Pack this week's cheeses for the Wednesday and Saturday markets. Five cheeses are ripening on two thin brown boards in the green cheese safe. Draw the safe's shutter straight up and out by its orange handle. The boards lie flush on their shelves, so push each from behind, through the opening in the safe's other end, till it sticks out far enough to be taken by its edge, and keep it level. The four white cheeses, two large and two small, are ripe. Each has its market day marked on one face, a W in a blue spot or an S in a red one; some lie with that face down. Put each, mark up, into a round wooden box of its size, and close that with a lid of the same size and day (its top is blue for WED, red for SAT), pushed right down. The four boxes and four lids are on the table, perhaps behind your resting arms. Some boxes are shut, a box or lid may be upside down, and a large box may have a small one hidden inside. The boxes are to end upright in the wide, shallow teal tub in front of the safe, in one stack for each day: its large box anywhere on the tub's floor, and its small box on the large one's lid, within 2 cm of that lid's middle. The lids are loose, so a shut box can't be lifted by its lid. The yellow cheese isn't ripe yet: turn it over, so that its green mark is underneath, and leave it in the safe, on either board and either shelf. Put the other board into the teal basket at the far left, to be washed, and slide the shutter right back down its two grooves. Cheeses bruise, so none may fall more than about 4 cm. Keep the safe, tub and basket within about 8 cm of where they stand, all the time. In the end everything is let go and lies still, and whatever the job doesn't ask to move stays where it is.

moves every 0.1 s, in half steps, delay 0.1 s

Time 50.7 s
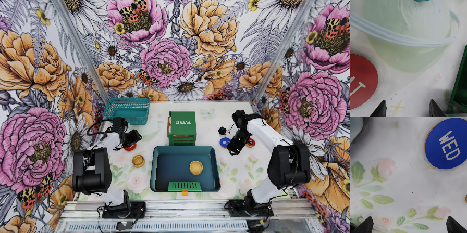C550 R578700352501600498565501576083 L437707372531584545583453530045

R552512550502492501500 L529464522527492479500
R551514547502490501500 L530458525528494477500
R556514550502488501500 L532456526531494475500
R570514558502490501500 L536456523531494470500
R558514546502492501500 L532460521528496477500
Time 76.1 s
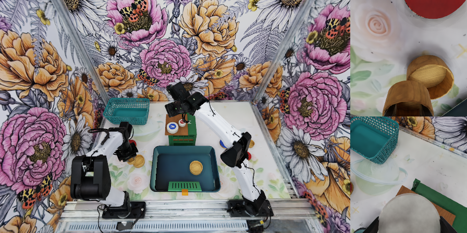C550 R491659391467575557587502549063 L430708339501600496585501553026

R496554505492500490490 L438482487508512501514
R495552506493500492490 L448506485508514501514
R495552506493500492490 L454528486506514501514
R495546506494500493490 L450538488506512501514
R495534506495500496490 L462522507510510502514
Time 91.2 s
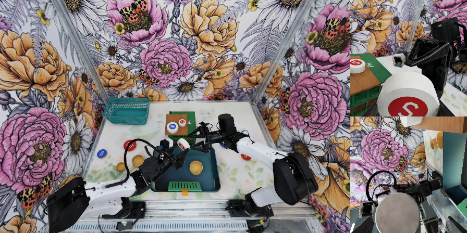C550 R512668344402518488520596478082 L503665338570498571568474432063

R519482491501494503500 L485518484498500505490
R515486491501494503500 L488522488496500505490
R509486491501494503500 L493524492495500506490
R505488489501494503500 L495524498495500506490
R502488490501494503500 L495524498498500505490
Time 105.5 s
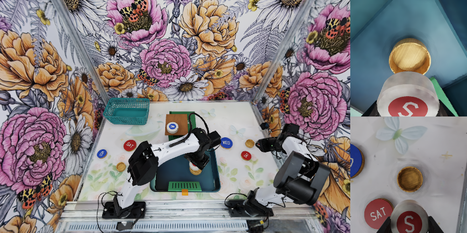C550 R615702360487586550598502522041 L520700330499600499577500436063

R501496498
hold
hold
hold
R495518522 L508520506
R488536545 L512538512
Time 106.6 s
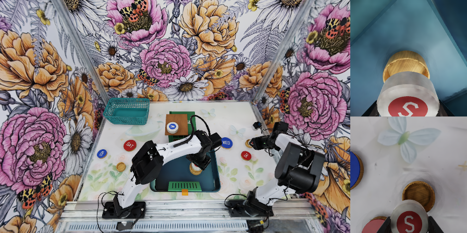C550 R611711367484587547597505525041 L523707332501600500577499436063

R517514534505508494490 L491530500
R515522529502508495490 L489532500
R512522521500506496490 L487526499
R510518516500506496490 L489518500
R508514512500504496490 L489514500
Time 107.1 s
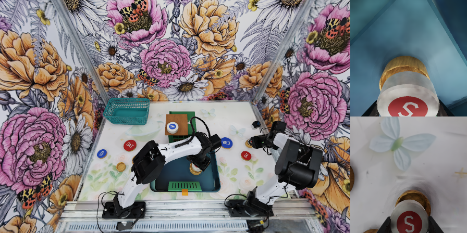C550 R612713371486586550597503523041 L524710332501600500577499436063

R507514510497504497490 L489512500
R504516506497504497490 L487512499
R504520506497504497490 L487518499
R504520506 L487522499
R503518503 L491518500
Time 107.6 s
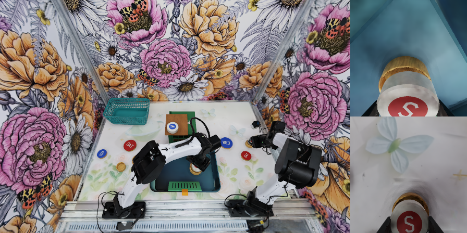C550 R612713372487585550597502523041 L523711332501600500577499436063

R504516502 L495518502
R502516501 L496518505
R502516501 L497518503
R502512501 L497514503
R501508503 L497510503
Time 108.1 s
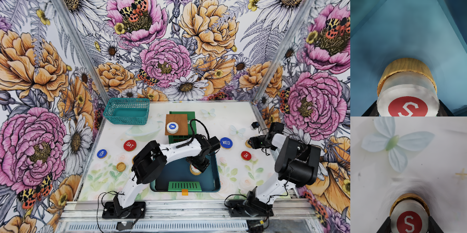C550 R613716372488586550598501522041 L523714332501600500577499436063

R501506503 L497506503
R502506501 L495504502
R502506501 L495504502
R500506500 L495502502
L497500503
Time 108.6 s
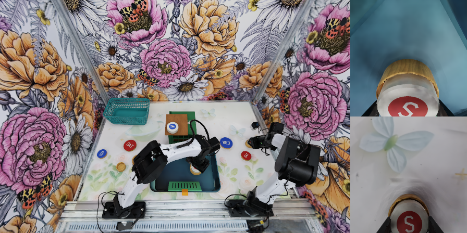C550 R613717372488586550598501522041 L523715332500600500577499436063

L497500503
hold
hold
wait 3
R500500500499500502514 L500498500500502500514
R500500500500500500509 L500498500500502500509
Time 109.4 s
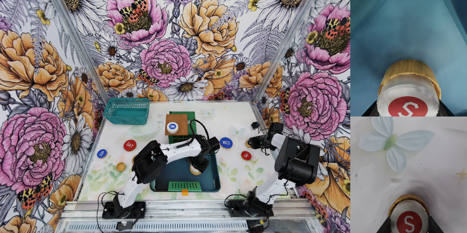C550 R613717372488586550598501521042 L522715332500600500577500437064

R500500500500500500505 L500498500500502500505
hold
hold
hold
hold
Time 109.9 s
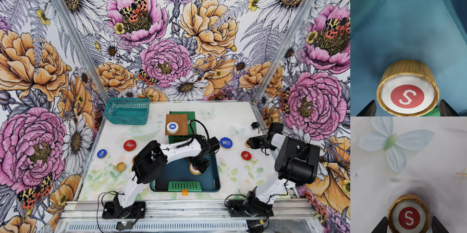C550 R613717372488586550598501521050 L522715332500600500577500436072

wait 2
R500488500 L500486500
R500476500 L500474500
R500458500 L500448500
R501440503 L502426501
R504420506 L468418488
R504410506 L431418473
R500432500 L404430465
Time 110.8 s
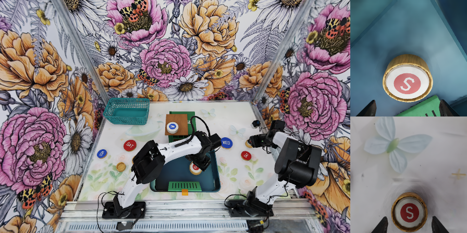C550 R613711373488586549598502521050 L521708332500600500577500436072

R497458497 L402440469
R497478492 L410456475
R500482496 L413472483500504500500
R500480500 L415478490
R501478503 L414480496
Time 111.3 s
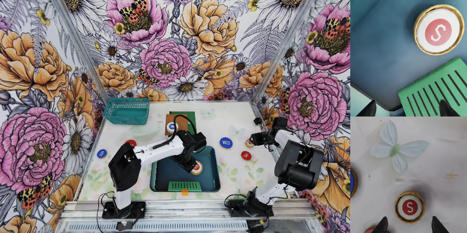C550 R613707372488587548598502521050 L502700327498600499577501436072

R503478503 L414482501502504496510
R504480506 L416484506502506495510
R503488503 L419486509502506495506
L419490509502508495512
L419490509504508495512
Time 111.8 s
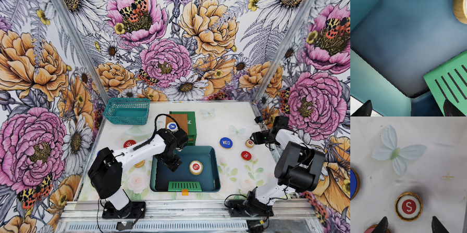C550 R613704373488586550598501521050 L483698328498600497578500437084

L420490507504508495506
L421490510504510495500
L421492510504510495500
L420494507503510497500
L418494507503512497500
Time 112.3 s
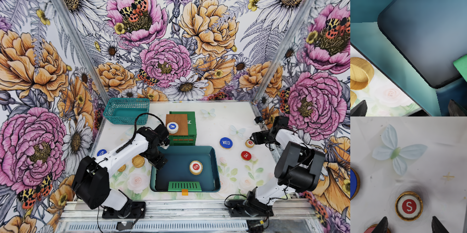C550 R613704372488586550598501521050 L466698331499600498578500438093

L418494507502512496500
L418496507501512498500
L429510516501514498500
L444520521501514498500
L461526528501514498500
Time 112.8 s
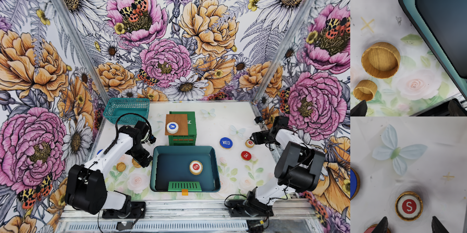C550 R613704372488586550598501521050 L447698334499600498578500438093

L473526531503512497500
L484522526503510497500
L492518523503508497500
L496516523503506497500
L498518523503504497500
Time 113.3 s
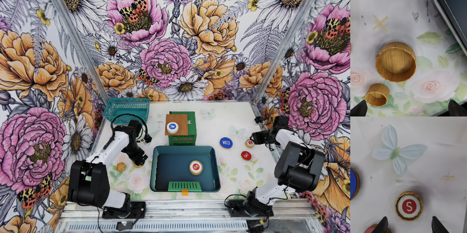C550 R613704372488586550598501521050 L441702338499600497575499434093

L499516522
L500514520
L498514519
L499514517
L500514515
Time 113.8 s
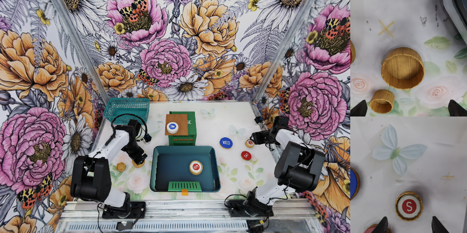C550 R613704372488586550598501521050 L440705341499600498575500434093

L501508512
L503504508
L504502506
L505502504
L505502504
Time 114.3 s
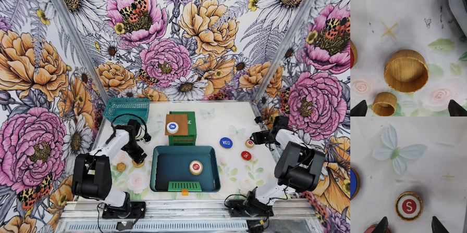C550 R613704372488586550598501521050 L439706343499600498574500433093

L505502502
L504502502
L503502499
L503502497
L503502497
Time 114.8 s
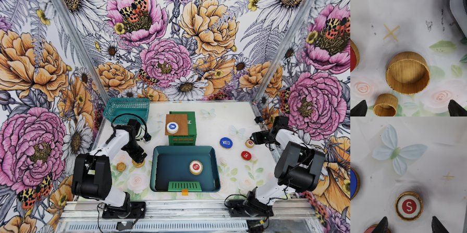C550 R613704372488586550598501521050 L439706343499600500574501433093

hold
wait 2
L500522500
L498542499
L498542499
L498538505
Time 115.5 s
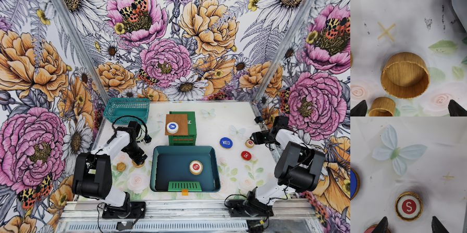C550 R613704373488586550598501521050 L439709342499600498574500433093

L499530513
L499530513
L498524510
L498520510
L498516510
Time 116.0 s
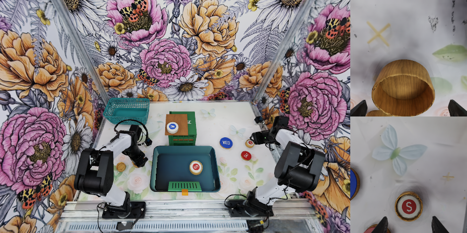C550 R613704373488586550598501521050 L439717342499600498574499433093

L498518505
L498518505
L498518504
L498512505
L498506504
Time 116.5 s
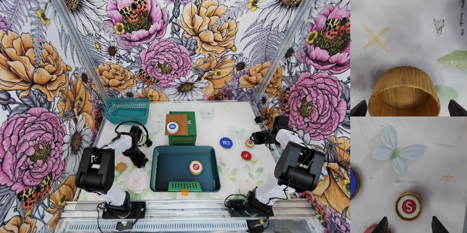C550 R613704373488586550598501521050 L439720342499600499574500433093

L498502504
hold
hold
hold
L497500501500500500471
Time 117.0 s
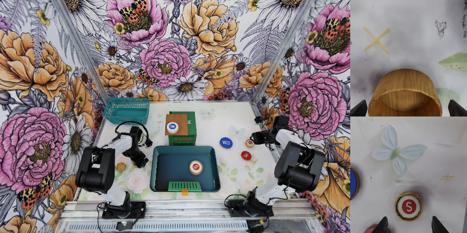C550 R613704373488586550598501521050 L439721343499600499574500433093

L497500501500500500471
L500500500500502500485
L500500500500502500493
L500500500500500500493
L500500500500500500493
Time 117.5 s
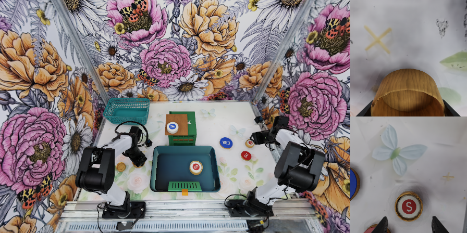C550 R613704373488586550598501521050 L439721343499600499574500433072

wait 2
L500486500
L500474500
L500444500
L502416501
L505384485
L509368460502502501490
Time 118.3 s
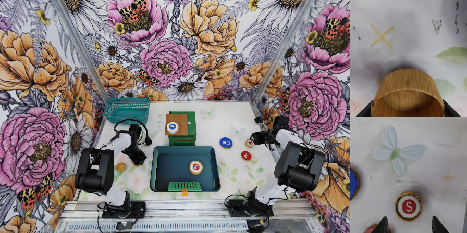C550 R613704373488586550598501521050 L439715343499600499574500433072

L525368430496504500490
L539374414493504501490
L559410419491502500490
L570442433490498502490
L577466447492496503490
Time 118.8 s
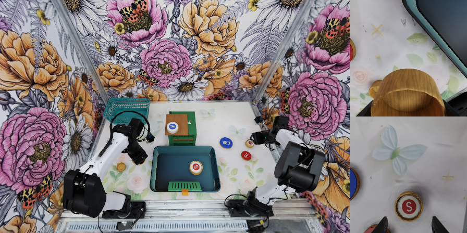C550 R613704373488586550598501521050 L447693335500600502569501428072

L552478467495490502490
L554482478497488501490
L562486484499488502490
L580488484502492501490
L560488488503492499490
